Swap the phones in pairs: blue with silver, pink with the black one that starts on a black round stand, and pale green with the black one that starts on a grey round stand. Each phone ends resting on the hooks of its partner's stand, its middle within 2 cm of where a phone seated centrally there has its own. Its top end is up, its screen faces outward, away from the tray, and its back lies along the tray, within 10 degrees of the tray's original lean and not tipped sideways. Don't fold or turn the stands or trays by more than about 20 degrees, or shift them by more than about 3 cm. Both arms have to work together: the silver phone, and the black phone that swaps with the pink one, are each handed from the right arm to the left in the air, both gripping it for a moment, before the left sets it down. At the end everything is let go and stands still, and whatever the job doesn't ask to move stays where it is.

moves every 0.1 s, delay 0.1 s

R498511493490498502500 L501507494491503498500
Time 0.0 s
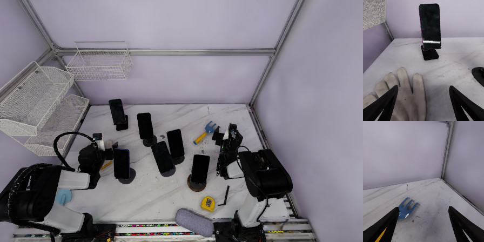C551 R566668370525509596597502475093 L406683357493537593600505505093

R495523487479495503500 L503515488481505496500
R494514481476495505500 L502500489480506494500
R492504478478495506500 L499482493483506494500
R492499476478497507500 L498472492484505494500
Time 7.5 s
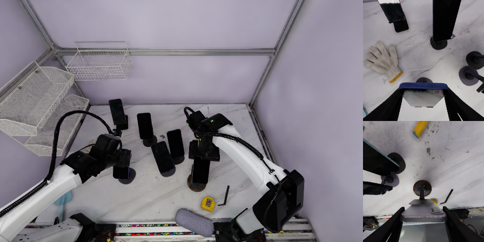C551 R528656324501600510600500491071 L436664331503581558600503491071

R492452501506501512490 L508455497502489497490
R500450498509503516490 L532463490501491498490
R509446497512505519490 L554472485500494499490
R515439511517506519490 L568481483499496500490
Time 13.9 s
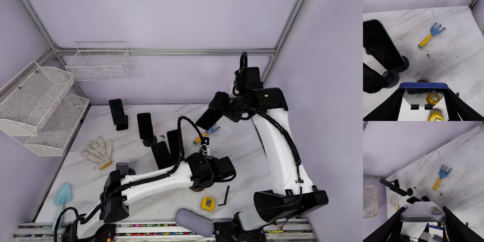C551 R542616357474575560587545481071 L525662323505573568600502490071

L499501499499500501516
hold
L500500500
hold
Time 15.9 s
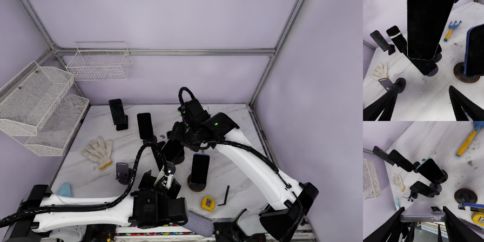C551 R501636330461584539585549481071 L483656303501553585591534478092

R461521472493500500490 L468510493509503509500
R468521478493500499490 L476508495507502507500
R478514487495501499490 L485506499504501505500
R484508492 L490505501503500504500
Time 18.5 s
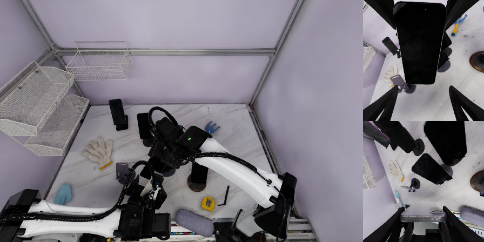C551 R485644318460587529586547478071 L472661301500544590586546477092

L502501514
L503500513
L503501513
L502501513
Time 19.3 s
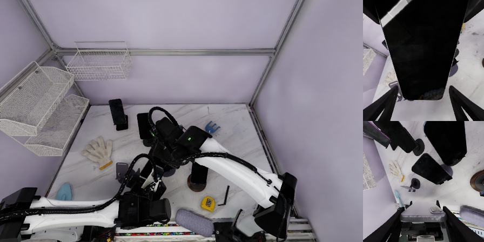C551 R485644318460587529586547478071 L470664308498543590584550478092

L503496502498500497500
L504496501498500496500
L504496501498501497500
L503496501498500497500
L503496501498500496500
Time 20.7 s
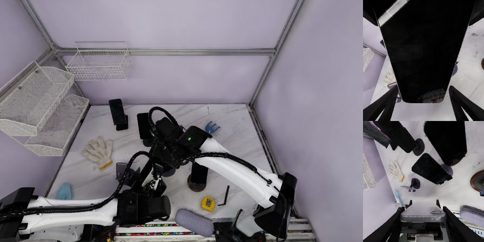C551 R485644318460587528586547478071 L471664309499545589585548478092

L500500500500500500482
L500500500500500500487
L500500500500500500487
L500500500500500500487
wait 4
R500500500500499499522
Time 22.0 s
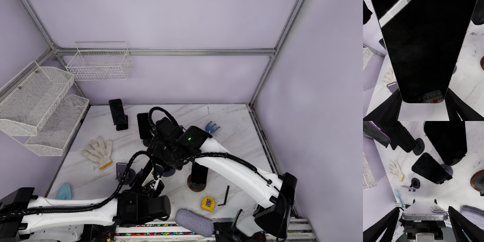C551 R485644318460587528586547478092 L471664309499546589585547476071

hold
R507496496499500497500
R514493491497500495500
R516484488498497496500
R516477486499494497500
R517472504503492500500
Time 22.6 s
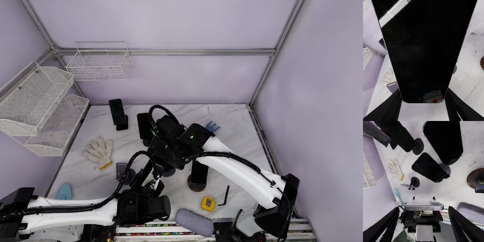C551 R487640316461588527587545479092 L471664309499546589585547476071

R518471523505491501500
R525486548506492499500 L495502500498499496490
R527502561506491496500 L492505500496499491490
R525523566503490492500 L476510500492498487490
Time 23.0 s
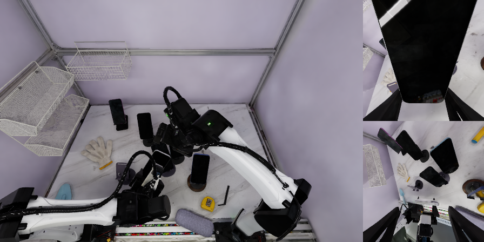C551 R494628326456583533585550487092 L470664309499545589586546477071

R523533566502488490500 L463516499488497485490
R519531562502488491500 L455519500486498482490
R518526558503489493500 L455518501485499479490
R514520549503491495500 L459518504487499478490
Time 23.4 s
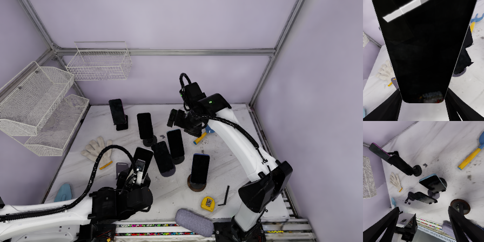C551 R504635349462586533590543492092 L455665311500551586594529482071

R512518541502493496500 L466516508490500478490
R507515530501495497500 L476521510492501483490
R504513522500496498500 L484526512494503487490
R501512512498497499500 L496525509495505492490
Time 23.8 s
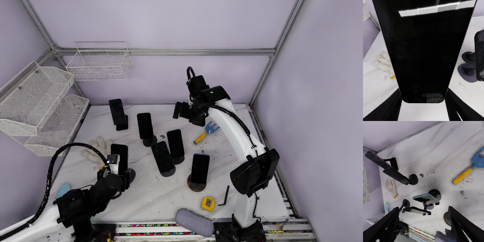C551 R508638362463586536592540498092 L436668315501556583600508494071

R500511506497498499500 L503523506495506494490
R500511502497499499500 L512512504497508495490
R499512501497499499500 L515506503499508495490
R499512501496499499500 L515503502500507495490
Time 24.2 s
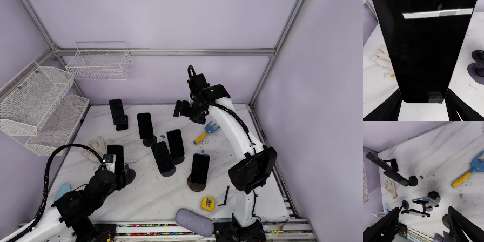C551 R508638364463586536592540500092 L432674317500559580600505496071

R500512501496499499500 L514503501500506495490
R500511501497500499500 L513503501499506496490
R500508500 L512504501499506496490
R500503500 L510503500500505497490
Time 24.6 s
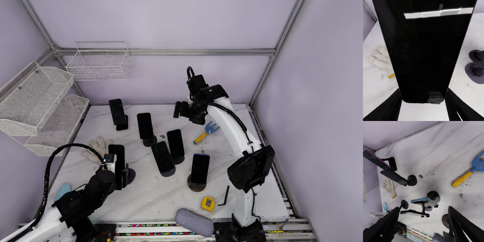C551 R508640364464587534592539500092 L433674317503559580600504493071

R500503499 L507502500500503498490
R500503499 L505500500
R500503499 L503499501
L501498500
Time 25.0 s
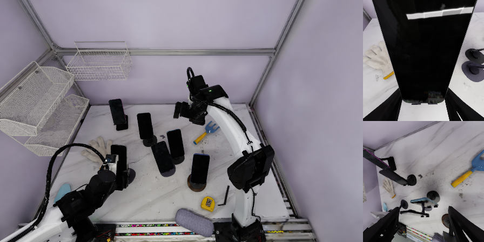C551 R508641364464587533592538499092 L435675317507560580600502490071

hold
R500498501
R500498501
R500498501
R500497500
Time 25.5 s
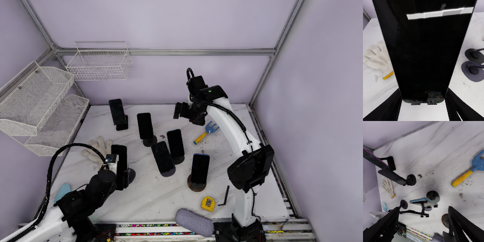C551 R508642364464587533592538499092 L435676317507560580600502490071

R500498500
R500498500
R500498500
R500498500
R501498500
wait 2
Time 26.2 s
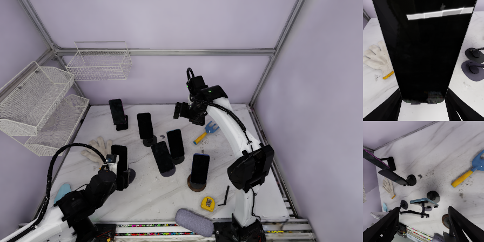C551 R508642364464587533592539499092 L435676317507560580599502490071

hold
L500498501
L500498501
L502502503502499498490
L503506504503499497490
L502514502503499497490
L499524497501499499490
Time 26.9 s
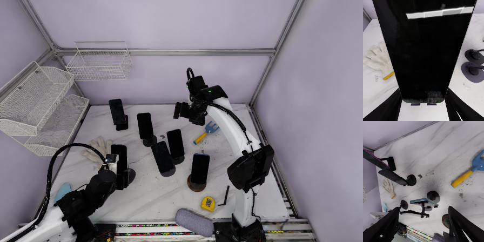C551 R508642364464587533592539499092 L436675318507559581600501491071

L498527493499500500490
L499523492499501501490
L500514495
L500509497
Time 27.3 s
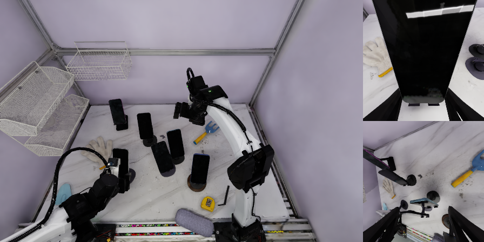C551 R508642364464587533592539499092 L435682316507560580599503490071

L499506499
L498507499
L498507499
L498507499
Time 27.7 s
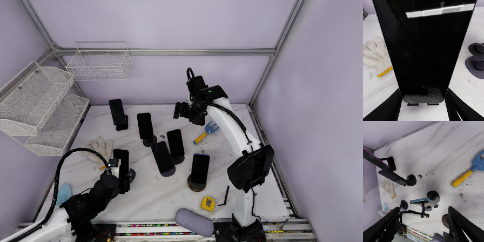C551 R508642364464587533592539499092 L436682316507560580599503490071

L498506499
L499504499
hold
hold
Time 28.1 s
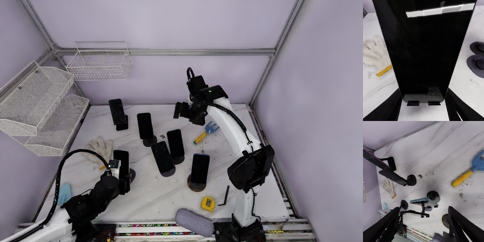C551 R508641364464587533592539499092 L435684315507560580599503490071

hold
hold
L500500500499500500523
L500500500499500500523
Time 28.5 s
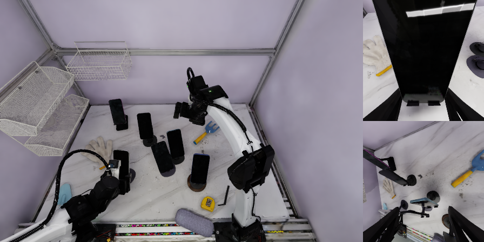C551 R508641364464587534592539499092 L435684316507559580599502490074

L500501499499500500516
L500502498
L500502498
L499502498
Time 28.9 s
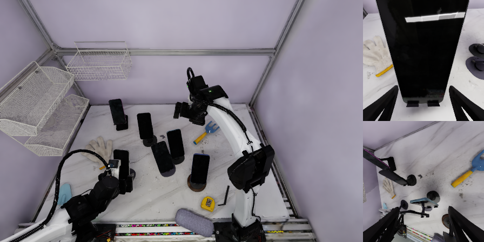C551 R508641364464587534592539499092 L436683316507559581600501490092

L491500492496498503500
L484498485493495506500
L486481484495491502500
L490466486497487498500
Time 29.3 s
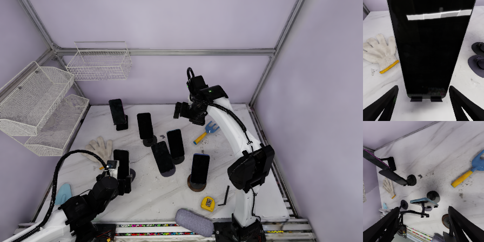C551 R508641364464587534592539499092 L434683314505561579600502492092

L506462489496486497500
L519467490494485499500
L536477495489485502500
L544480501488483502500
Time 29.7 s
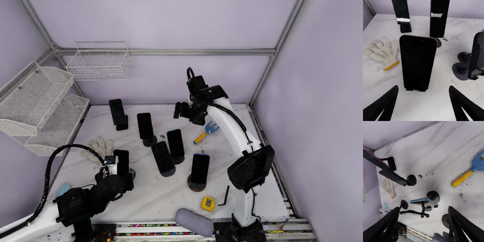C551 R508641364464587534592539499092 L440669312503562579600496499092

L547480513489480499500
L548480521489479498500
L545482529490480497500
L544488533489481497500
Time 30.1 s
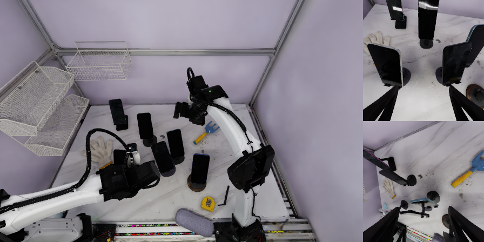C551 R508641364464587534592539499092 L463660318492571570599496516092

L534498532490484499500
L527504529490487500500
L515507520492491502500
L507508515493494503500
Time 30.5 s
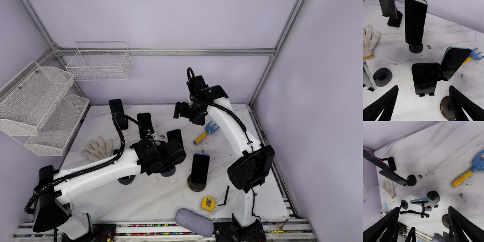C551 R508641364464587534592539499092 L479656331486575565594490532092

L498508505494496504500
L495507500495498504500
L493508496495499504500
L494508496495500504500
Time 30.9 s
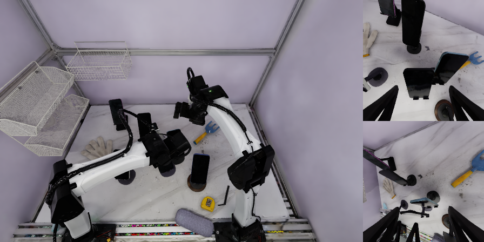C551 R508641364464587534592539499092 L482657334484576563593490536092

L494507497495500504500
L494507497496500504500
L495506498497500503500
L497505499498500502500
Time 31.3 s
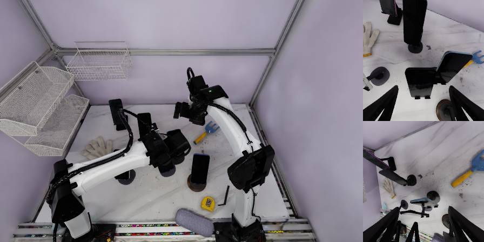C551 R508641364464587534592539499092 L481657334483577561593491536092

L498503499
L499503499
hold
hold
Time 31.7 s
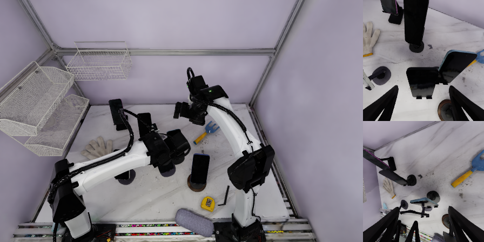C551 R508641364464587534592539499092 L480658334482578560593493537092

hold
L502504502
L503508503501500499500
L503513504
L502516505
L502517506
L502518506
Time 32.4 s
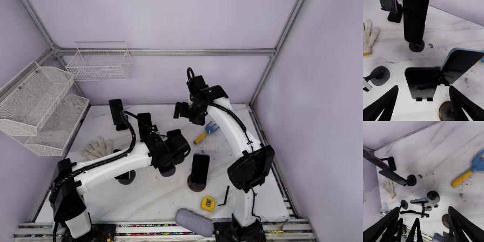C551 R508641364464587534592539499092 L480662334481578559593494537092

L501518505
L501519505500501500500
L500516504
L500514503499501501500
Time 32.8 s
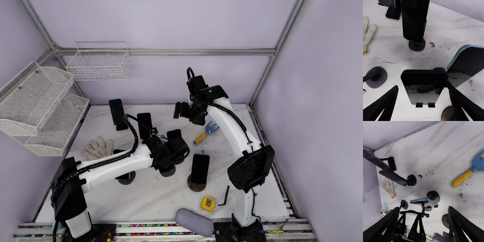C551 R508641364464587534592539499092 L479667335481578559593494538092

L500509501
L501506501
L501504501
L501503501
